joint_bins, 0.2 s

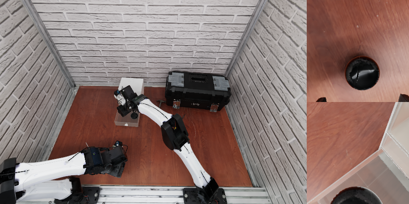R joints 41 144 132 -39 -9 -4, 460 138 96, 35 52 -78, 76 -64 -9, 50. L joints -63 66 39 -52 -11 -44, 118 136 72, 24 -8 -97, -31 -95 0, 70. Camera -116 -48 884, 63 -1 -78, 1 -100 1

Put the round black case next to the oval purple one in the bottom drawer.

128 133 135 126 127 128 113 128 128 128 128 128 128 206
